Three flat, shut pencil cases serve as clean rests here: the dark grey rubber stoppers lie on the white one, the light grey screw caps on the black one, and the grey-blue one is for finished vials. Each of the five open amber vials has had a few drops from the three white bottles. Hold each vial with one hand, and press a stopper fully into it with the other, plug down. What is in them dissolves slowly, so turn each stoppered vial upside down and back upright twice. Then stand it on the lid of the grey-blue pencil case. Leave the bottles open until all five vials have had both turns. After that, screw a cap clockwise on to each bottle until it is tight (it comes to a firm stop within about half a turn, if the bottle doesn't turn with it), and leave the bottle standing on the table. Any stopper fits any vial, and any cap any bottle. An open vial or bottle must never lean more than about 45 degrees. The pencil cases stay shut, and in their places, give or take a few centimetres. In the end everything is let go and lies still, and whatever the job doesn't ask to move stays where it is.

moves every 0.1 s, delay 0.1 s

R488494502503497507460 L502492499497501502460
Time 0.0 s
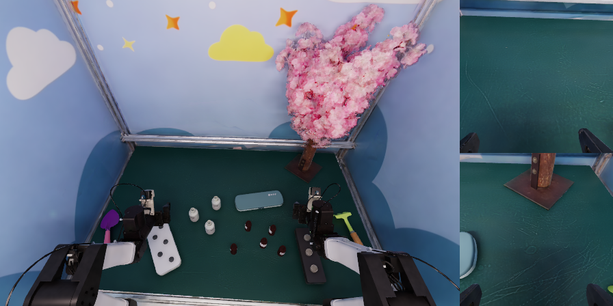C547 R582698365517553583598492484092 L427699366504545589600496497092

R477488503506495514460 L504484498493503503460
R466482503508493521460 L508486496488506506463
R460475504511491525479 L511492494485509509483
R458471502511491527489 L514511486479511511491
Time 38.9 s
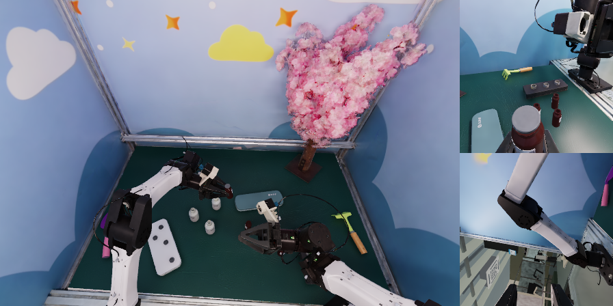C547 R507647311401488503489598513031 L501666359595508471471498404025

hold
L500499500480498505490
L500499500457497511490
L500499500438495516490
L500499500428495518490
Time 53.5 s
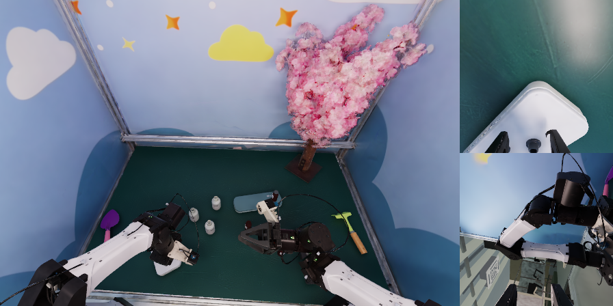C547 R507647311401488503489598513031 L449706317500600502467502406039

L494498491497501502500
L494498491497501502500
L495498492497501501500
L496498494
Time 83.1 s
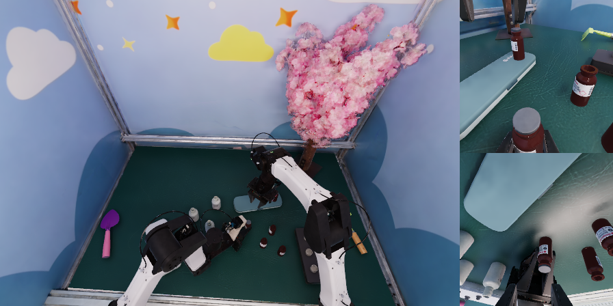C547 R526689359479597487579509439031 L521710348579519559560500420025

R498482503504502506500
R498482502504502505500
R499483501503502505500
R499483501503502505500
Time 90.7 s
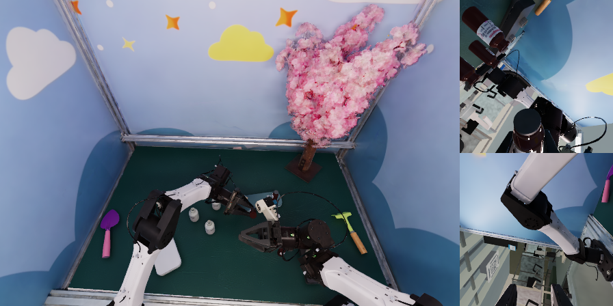C547 R507647312401489498489598514031 L524684348588510453537423552025

L495478499576508460490
L495478499576508460490
L496478499576508459490
L496478500576508459490
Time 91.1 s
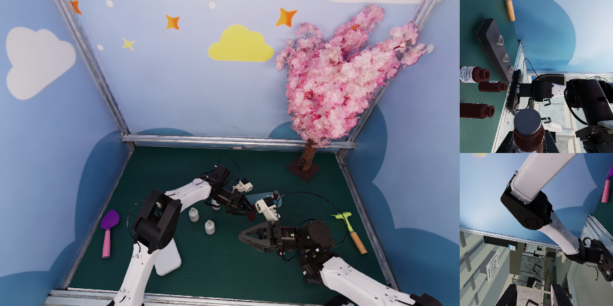C547 R507647312401489498489598514031 L524684348588510453504401486025

L496479500576508459490
L496479499576508459490
L496479500577508459490
L496479500577508459490
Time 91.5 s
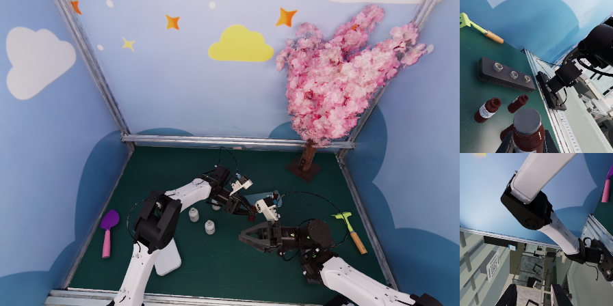C547 R507647312401489498489598514031 L524684347587511452465445424025

L496479500556506469490
L496478500536504479490
L496479500519503487490
L495481499509502491490
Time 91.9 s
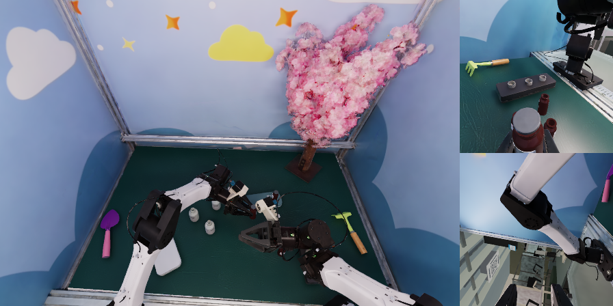C547 R507647312401489498489598514031 L524683348587511452453494412025

L495483498504501494490
L495487498500501496490
L495489498499500497490
L496490499
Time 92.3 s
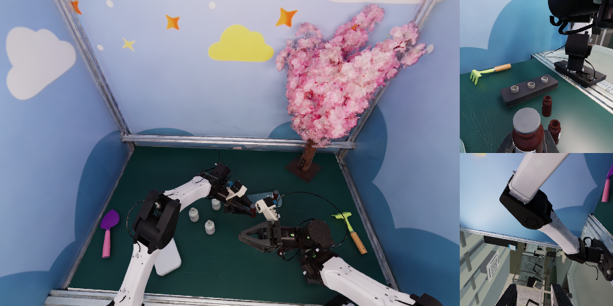C547 R507647312401489498489598514031 L523681348587510452452499412025

L498491499
L499493498
L500494499
L501495500
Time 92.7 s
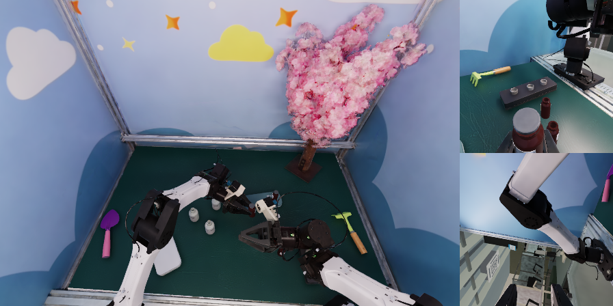C547 R507647312401489498489598514031 L522680347587508452452499412025

L501497500
hold
hold
hold
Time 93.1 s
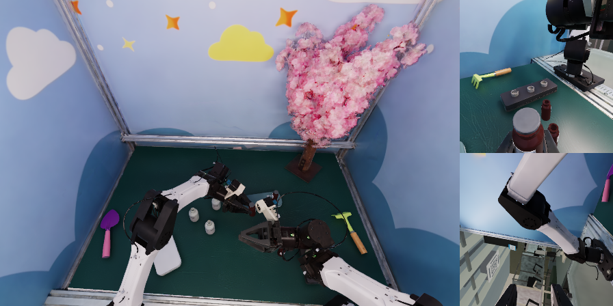C547 R507647312401489498489598514031 L522678347587508452452499412025

hold
hold
L500501499480499510490
L500501500459497520490
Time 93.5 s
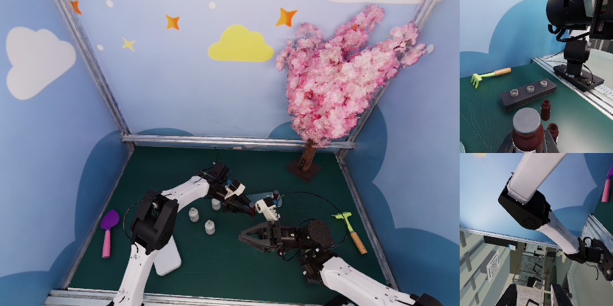C547 R507647312401489498489598514031 L522678347587508452452496412025

L501501500442496528490
L501501501433495532490
L501502501429495535490
L501502502426494536490
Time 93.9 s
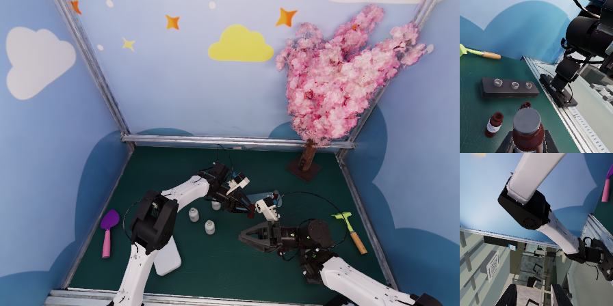C547 R507647312401489498489598514031 L522678347587507452463445425025

L502502502425494536490
L502504502425494537490
L501505502425494536490
L501505501426494536490
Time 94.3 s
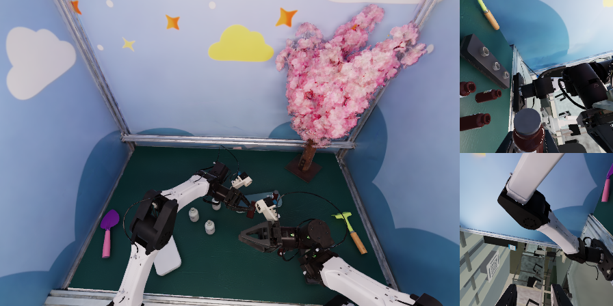C547 R507647312401489498489598514031 L522677347587507452497402481025

L501505501425494536490
L501504501425494536490
L501503501426494536490
L501501501426495536490
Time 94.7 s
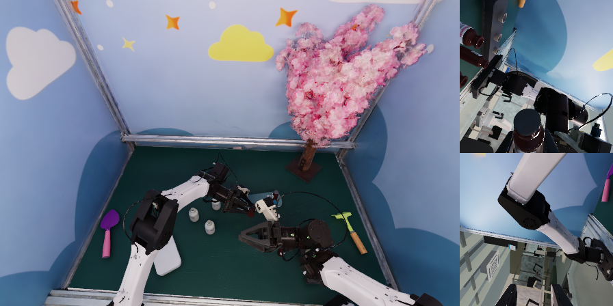C547 R507647312401489498489598514031 L522678347588507453532419549025

L501501501426495536490
L501501501426494536490
L501504501445496527490
L501506501464497517490
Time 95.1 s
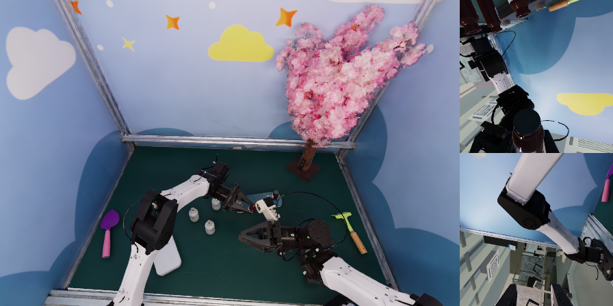C547 R507647312401489498489598514031 L522677348588507453547479586025

L501506501502500499490
L501505500531502485490
L501500501553504475490
L501497501566505469490
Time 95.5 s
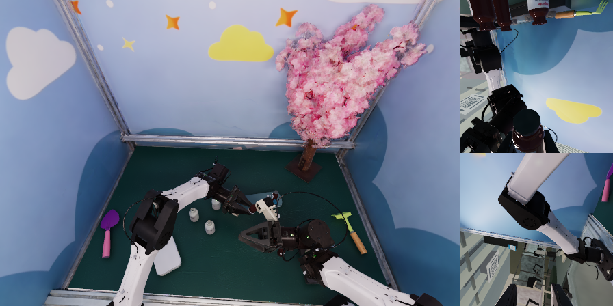C547 R507647312401489498489598514031 L522680348588507453547483587025

L501497501572506466490
L501497501575506464490
L501497502576506463490
L501498502577506463490
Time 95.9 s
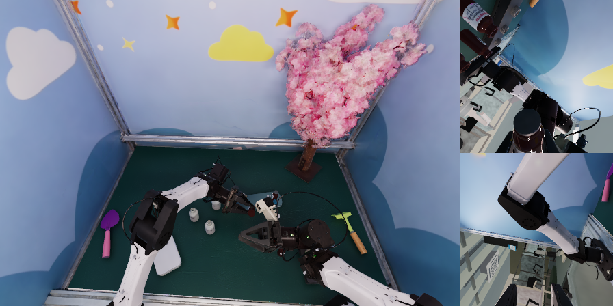C547 R507647312401489498489598514031 L522679347588507453534422553025

L501498502577506463490
L502498502577506463490
L502498502577506463490
L502498502578506463490
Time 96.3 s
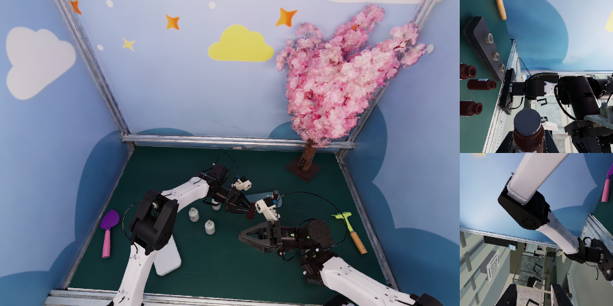C547 R507647312401489498489598514031 L522679347588507452501401488025

L501498502578506462490
L501498502579506462490
L501498502579506462490
L501498502579506462490
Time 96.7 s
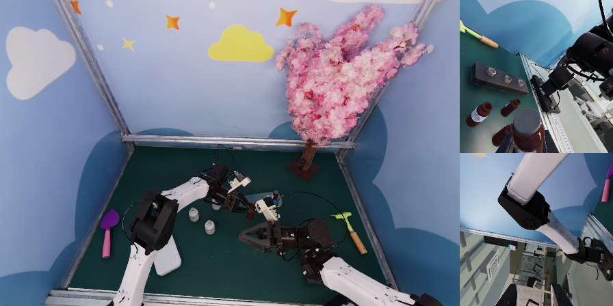C547 R507647312401489498489598514031 L522679347587507452463445425025

L508506513559504474490
L514513525540501486490
L517519531523499495490
L519535536512496501490
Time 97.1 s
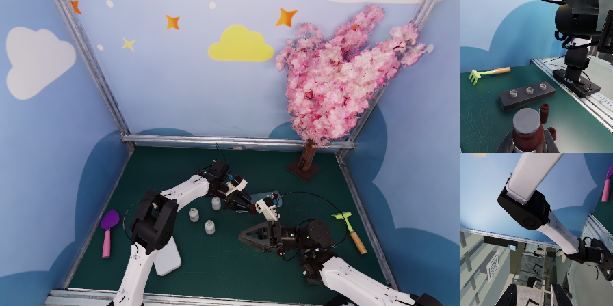C547 R507647312401489498489598514031 L524676350588508453453493412025

L520547537505494506490
L519546536503493507490
L521541540503492507490
L523537541502491506490
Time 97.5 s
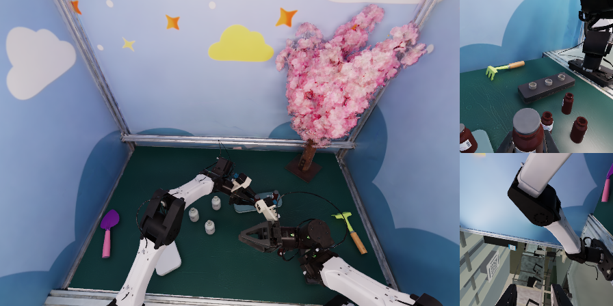C547 R507647312401489498489598514031 L529684360589512457457499410025

L522535539502491505490
L522539537500490505490
L522539534500490504490
L522537532500490504490
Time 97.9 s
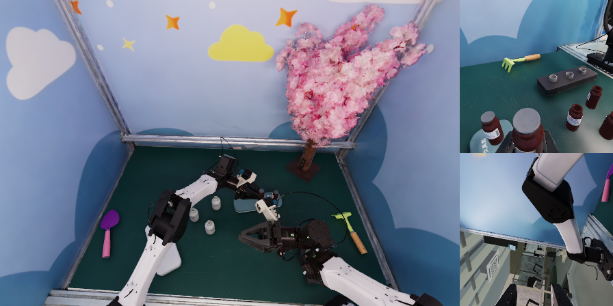C547 R507647312401489498489598514031 L534689370592514463463500407025

L517530523500492503490
L515529516501494503490
L514529511501495502490
L514531510502495502490
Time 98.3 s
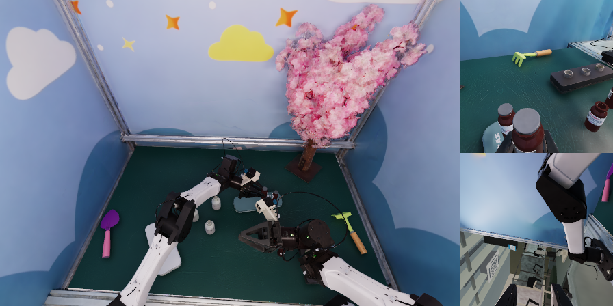C547 R507647312401489498489598514031 L539693375593515468468498405025

L513534509501495502490
L512533508501496502490
L509528508501496502490
L507526508501496502490
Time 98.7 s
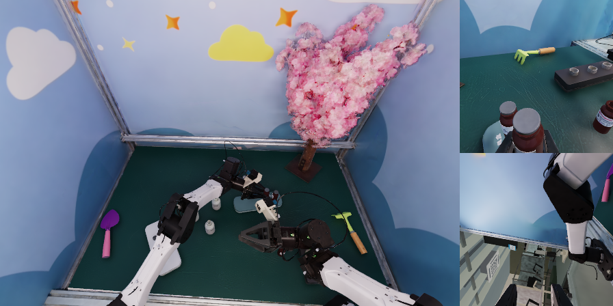C547 R507647312401489498489598514031 L541697375594515469469498405025

L506526507501496502490
L506528506501497502490
L505531506500497503490
L505530505500497503490
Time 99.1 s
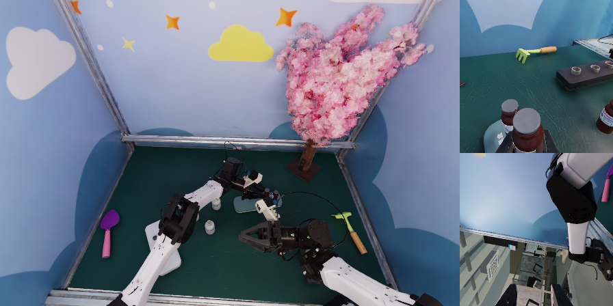C547 R507647312401489498489598514031 L541699376594515469469498405025

L505527504500497503490
L505525504500497503490
L505524504500497503490
L505524504500497503490
L505524504500497502490
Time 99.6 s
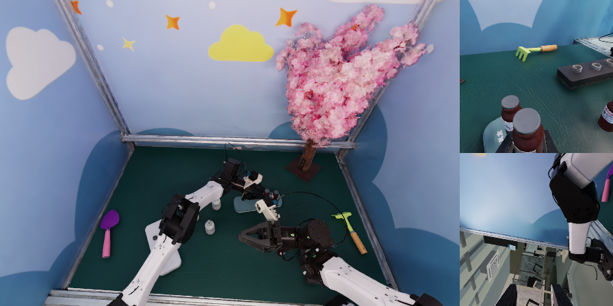C547 R507647312401489498489598514031 L542700377594516470470498405025

L504521503500498502490
L502514502
L501503502
hold
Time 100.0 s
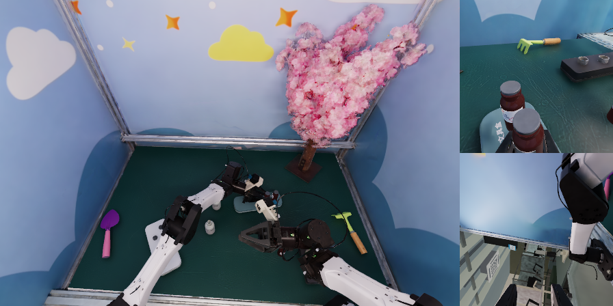C547 R507647312401489498489598514031 L543706377594517471471497404025

hold
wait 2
L500500500500500500515
L500500500500500500515
L499500500500500500514
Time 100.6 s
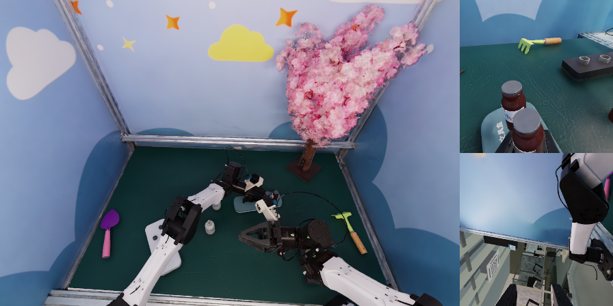C547 R507647312401489498489598514031 L543706377594517472472497404032

hold
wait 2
L496486500
L493473501
L488460504502498502500
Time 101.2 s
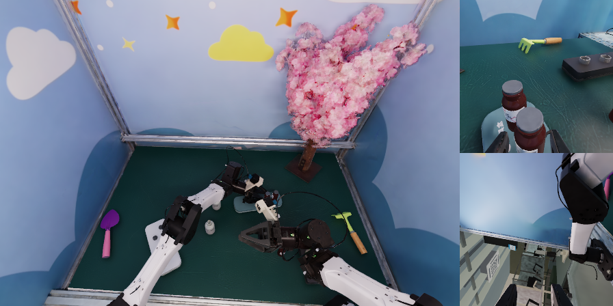C547 R507647312401489498489598514031 L543706377594518472472496404039

L485446506504496503500
L475442512508491507500
L466447517511486511500
L457462516511484516500
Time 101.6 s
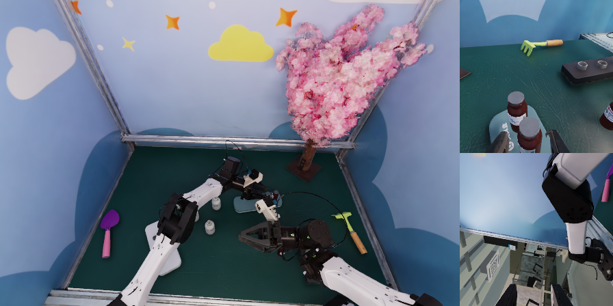C547 R507647312401489498489598514031 L539697378594523476476497403039

L452476513511484519500
L449487506510486521500
L448491500509487522500
L459491498508491518500
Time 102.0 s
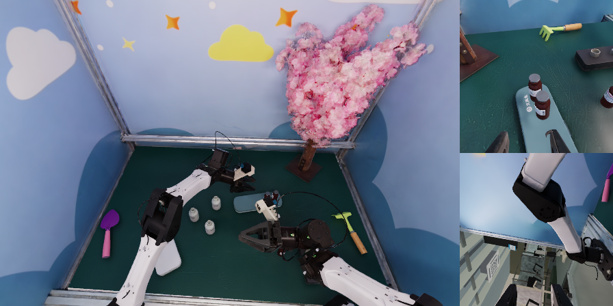C547 R507647312401489498489598514031 L526691383591541493491505401039

L459489495508493518500
L457489492508494518500
L457490489506495517500
L454488487506496518500
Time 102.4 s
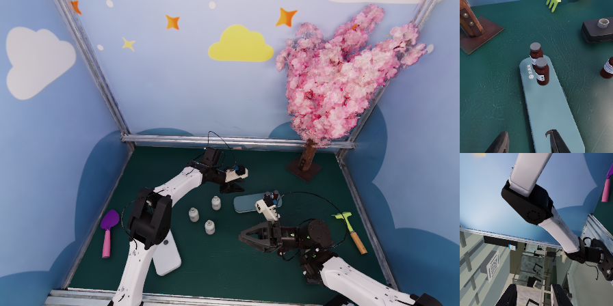C547 R507647312401489498489598514031 L515691381583556503496511401039

L453487484506497518500
L452490480505497518500
L452491477504498518500
L452491476504499519500
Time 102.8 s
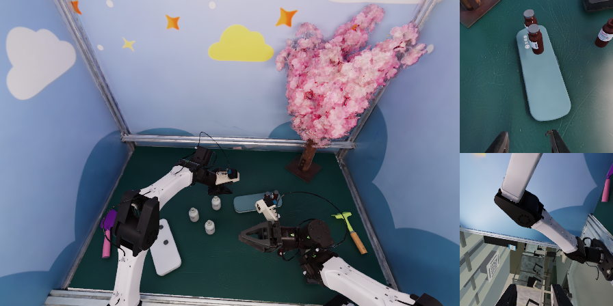C547 R507647312401489498489598514031 L500690377570571510497516401039

L452492474503500519500
L464492479502500514500
L463493477501501514500
L462494474501501515500
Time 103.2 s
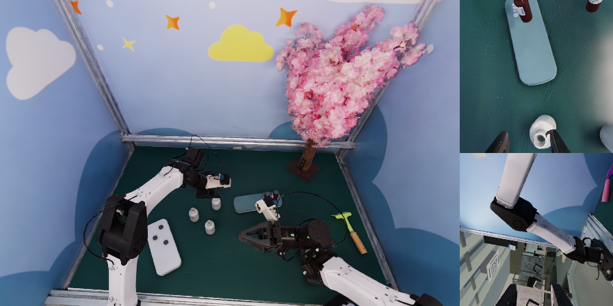C547 R507647312401489498489598514031 L489690373559580512495519402039

L456495468500502517500
L464492474500501513500
L464491473500502513500
L462494470499503514500
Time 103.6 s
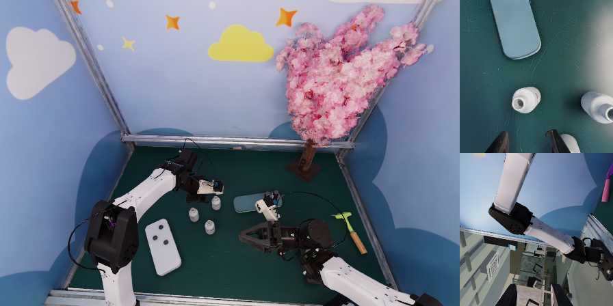C547 R507647312401489498489598514031 L480690367548587513491519402039

L457495464498503516500
L465493470498502513500
L466493468498503513500
L465494465497504513500
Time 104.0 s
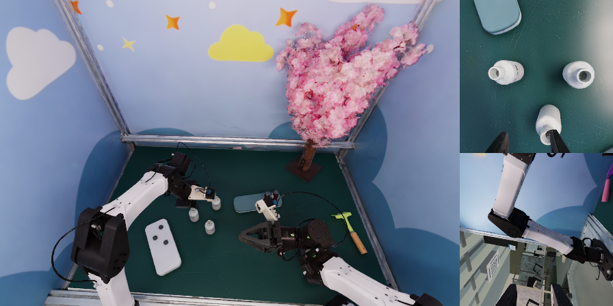C547 R507647312401489498489598514031 L469689360536593512485518403039

L459496459496504515500
L466495467497503512500
L467494466496504512500
L466495463495505513500
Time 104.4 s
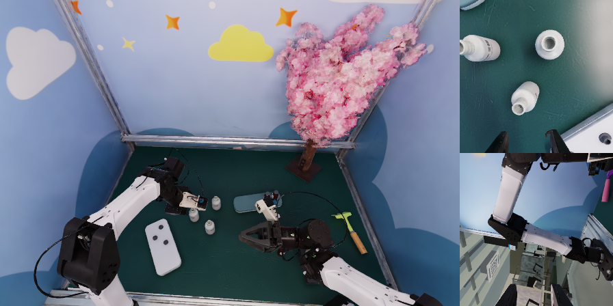C547 R507647312401489498489598514031 L461689353526596510480515403039

L462496457494505514500
L468495462495504512500
L469496462495505512500
L467499460493506513500
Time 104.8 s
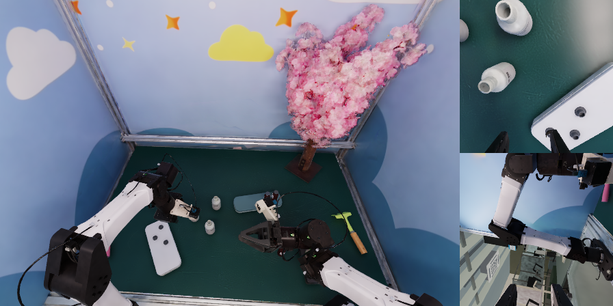C547 R507647312401489498489598514031 L452689345515599507474511404039

L465502456492506513500
L469512460493505512500
L475520467494504509500
L481524474495503507500
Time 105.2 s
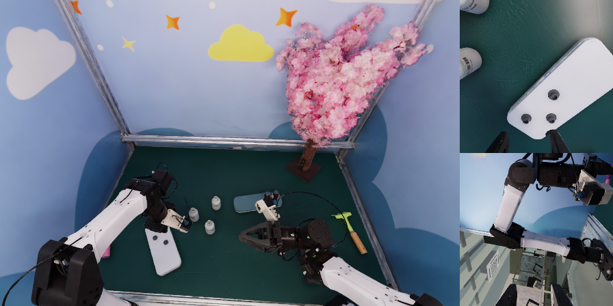C547 R507647312401489498489598514031 L443692335504600502468503405039

L487515486498502504500
L492511493
L495510497
L495512495
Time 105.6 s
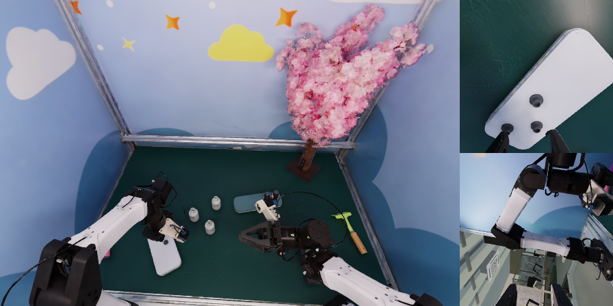C547 R507647312401489498489598514031 L440698332500600499466499406039

L495511495
L495510495
L495510494
L495510493
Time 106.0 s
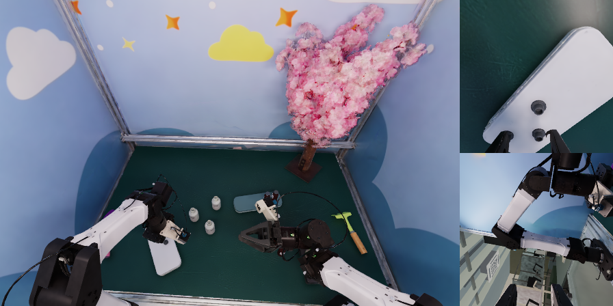C547 R507647312401489498489598514031 L440702332500600501465501406039

L495511492497499501500
L496511492497499502500
L496508492497499502500
L496505492497499501500
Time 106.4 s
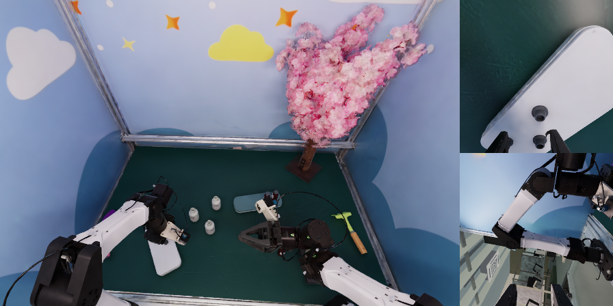C547 R507647312401489498489598514031 L440704332500600502465502406039

L496503492497499501500
L496503491496499501500
L496503490496499501500
L496503489496499501500
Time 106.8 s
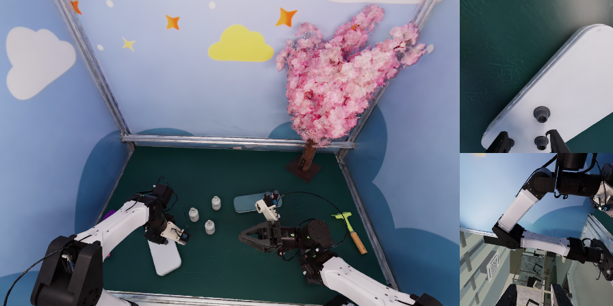C547 R507647312401489498489598514031 L440705333500600502465502406039

L496503490496499501500
L497501492497499501500
L498500495
L499499496
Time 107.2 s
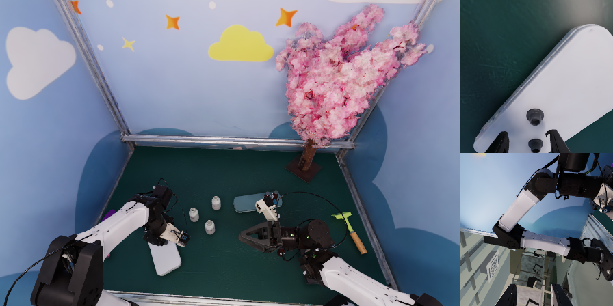C547 R507647312401489498489598514031 L439705331499600500466499406039

L499499497
hold
hold
hold
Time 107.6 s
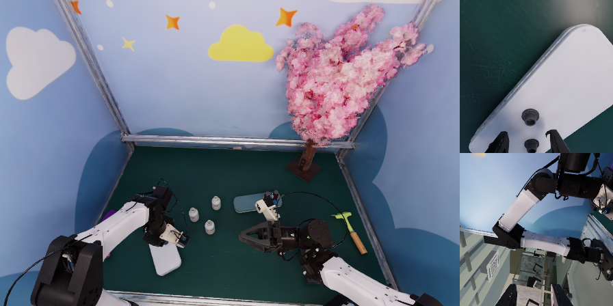C547 R507647312401489498489598514031 L439706330498600498466498406039

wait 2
L500503501
L500506500
L500508501
L500508504
L501508506
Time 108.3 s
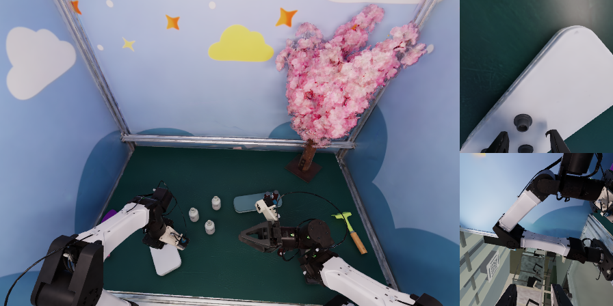C547 R507647312401489498489598514031 L439707329498600497466496406039

L501509506
L501507506
L501505507
L501504507
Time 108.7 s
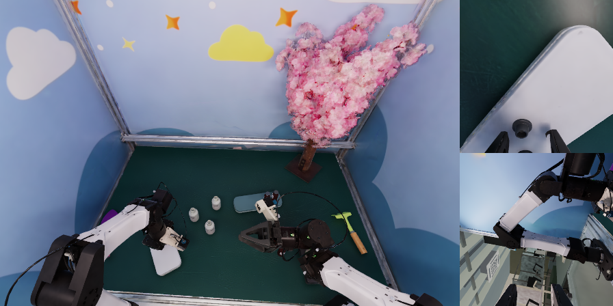C547 R507647312401489498489598514031 L438709329498600498466497406039

L501504506
L501504505
L501504504
L501503504
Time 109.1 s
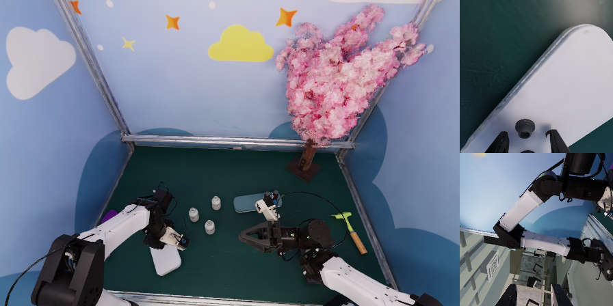C547 R507647312401489498489598514031 L439709329498600499466498406039

L501501503
hold
hold
hold
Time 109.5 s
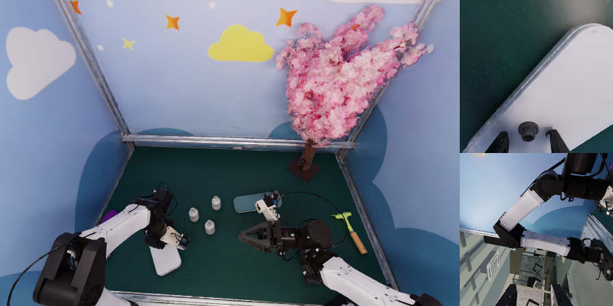C547 R507647312401489498489598514031 L439710330499600499466499406039

hold
L500500500500500500461
L500500500500500500461
L500500500500500500483
L500500500500500500491
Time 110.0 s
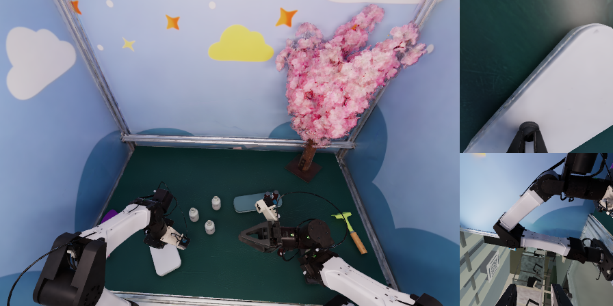C547 R507647312401489498489598514031 L439710330499600499466499406010

L500500500500500500491
L500500500500500500491
L502490501500500499491
L504480501500499498491
L514475505502497493491
L524474507504496488491
L536476507505494481491
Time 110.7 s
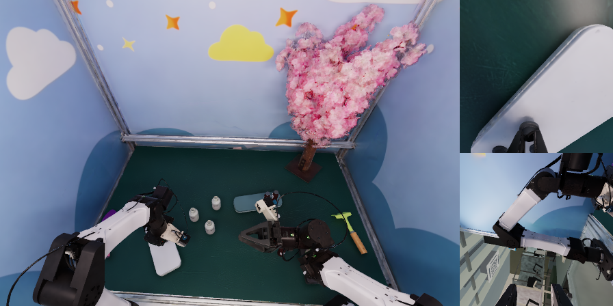C547 R507647312401489498489598514031 L440706332500600500468500405010

L545476508506493476491
L538480507505495480491
L541477510506495479491
L544474512507495477491
